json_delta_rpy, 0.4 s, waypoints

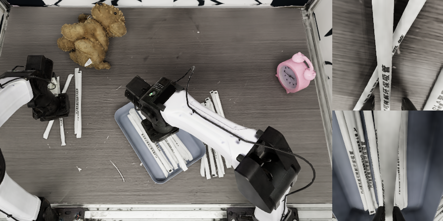R 242 -26 88, -4 -4 -100, 50 -87 1, 7. L 317 311 13, -2 0 -100, 19 -98 -1, 27. Camera 52 -29 843, 32 0 -95, 0 -100 0

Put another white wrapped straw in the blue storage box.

{"right": {"position": {"x": 6.8, "y": 20.8, "z": -48.7}, "rotation": {"roll": 1.4, "pitch": -1.3, "yaw": 3.4}, "grip": 0.06}}
